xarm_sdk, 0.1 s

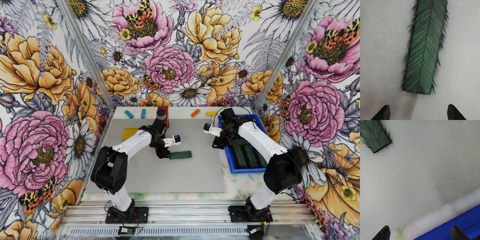R 333 -162 145, 19 30 -94, 89 -45 3, 62. L 304 116 86, 6 -39 -92, -97 -26 4, 61. Camera -134 51 885, 65 -1 -76, -1 -100 0
right.set_servo_cartesian([332.9, -161.6, 145.3, 177.9, -20.4, 63.9])
right.set_gripper_position(583)
left.set_servo_cartesian([303.6, 115.6, 85.6, 177.4, -23.3, -74.1])
left.set_gripper_position(577)

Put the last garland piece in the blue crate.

right.set_servo_cartesian([330.7, -85.9, 130.1, 177.1, -21.1, 75.7])
right.set_gripper_position(589)
left.set_servo_cartesian([302.5, 186.6, 114.1, 181.0, -21.8, -65.6])
left.set_gripper_position(589)
